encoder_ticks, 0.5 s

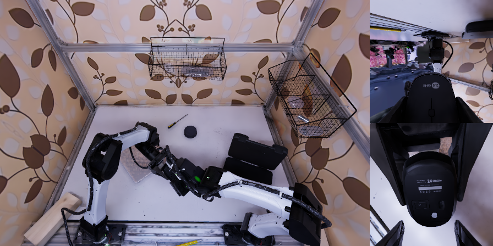R joints 62 75 53 -34 9 14, 180 -20 143, 39 43 -82, 71 -70 -3, 62. L joints -28 124 88 -92 72 -50, 214 14 144, -61 -75 -26, 77 -63 3, 58. Camera -127 -54 893, 63 1 -77, 0 -100 -1
2753,2902,2650,1667,2147,2211,62,1731,3457,3051,1007,2862,1478,58

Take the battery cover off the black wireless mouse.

2748,2916,2648,1679,2150,2219,62,1731,3457,3051,1007,2862,1478,16
